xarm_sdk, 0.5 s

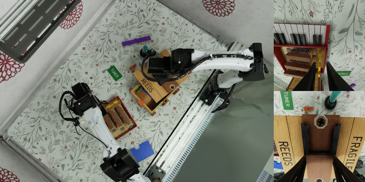R 262 -153 161, 15 -4 -99, -26 -97 0, 62. L 413 153 86, 0 0 -100, 95 -31 0, 27. Camera 219 106 985, 11 -15 -98, -81 -59 0
right.set_servo_cartesian([262.0, -153.1, 160.7, 180.0, -8.9, -15.2])
right.set_gripper_position(565)
left.set_servo_cartesian([413.2, 153.5, 86.1, 180.0, 0.0, 71.9])
left.set_gripper_position(247)

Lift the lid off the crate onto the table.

right.set_servo_cartesian([263.4, -234.8, 178.8, 179.8, -9.6, -17.7])
right.set_gripper_position(443)
left.set_servo_cartesian([413.2, 153.6, 85.8, 180.0, 0.0, 71.9])
left.set_gripper_position(252)
